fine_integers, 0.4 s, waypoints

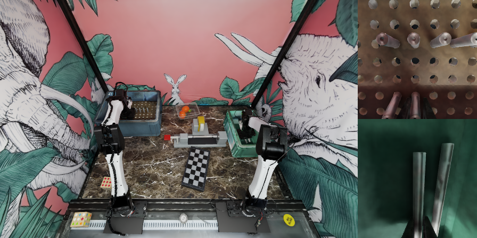R 425 -418 19, 13 -28 -95, 4 -96 29, 11. L 526 375 118, 32 1 -95, 2 -100 0, 17. Camera -120 43 879, 64 0 -77, 0 -100 0
42534,-41833,1929,28424,893,1702,1082,52585,37509,11776,-30961,-237,-5103,1692

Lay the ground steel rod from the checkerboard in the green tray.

42714,-42329,1713,28231,638,1770,2582,52626,37515,11789,-30956,-251,-5130,1778
